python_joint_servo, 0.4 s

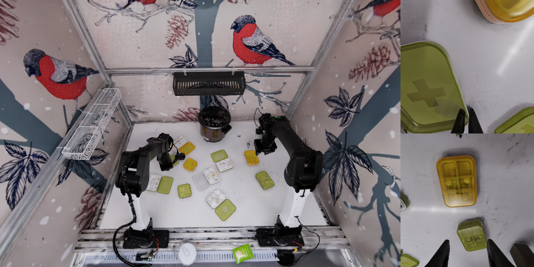R joints 4 115 104 -81 1 0, 379 -283 124, -2 -1 -100, 6 -100 1, 42. L joints -8 113 76 -53 2 61, 353 249 15, 0 0 -100, -94 -35 0, 4. Camera -118 50 887, 65 0 -76, -1 -100 -1
right.servo_j([0.063, 2.005, 1.819, -1.411, 0.016, 0.000])
right.gripper.move(0.042)
left.servo_j([-0.143, 1.978, 1.323, -0.920, 0.030, 1.071])
left.gripper.move(0.004)

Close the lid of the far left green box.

left.servo_j([-0.134, 1.963, 1.415, -1.066, 0.068, 1.028])
left.gripper.move(0.000)
